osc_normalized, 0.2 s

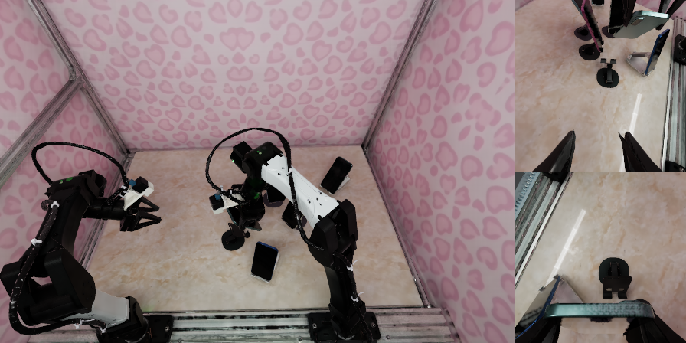R 266 3 202, -24 42 -88, 90 44 -4, 72. L 268 249 220, 20 -77 -61, -91 -37 18, 43. Camera -120 -64 882, 64 1 -77, -1 -100 -2

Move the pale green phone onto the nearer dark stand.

[0.000, 0.000, 0.000, 0.000, 0.000, 0.000, -0.35, 0.002, 0.000, -0.001, -0.008, -0.004, 0.000, 0.03]
